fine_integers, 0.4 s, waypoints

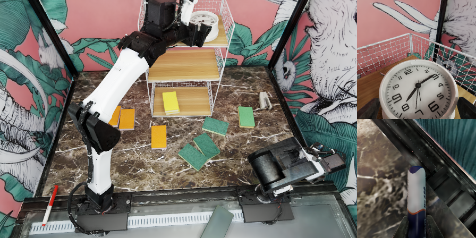R 102 -493 17, 42 -36 -83, -65 -76 0, 21. L 442 -61 463, 72 -66 -20, -68 -73 -1, 92. Camera -190 38 838, 57 -4 -82, -6 -100 0
10228,-49254,1715,26474,-9861,8038,2058,44199,-6091,46308,19881,-7844,16200,9192

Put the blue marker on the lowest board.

12061,-48018,4434,26815,-8913,7865,0,41846,-4056,45416,20240,-7908,15883,9260
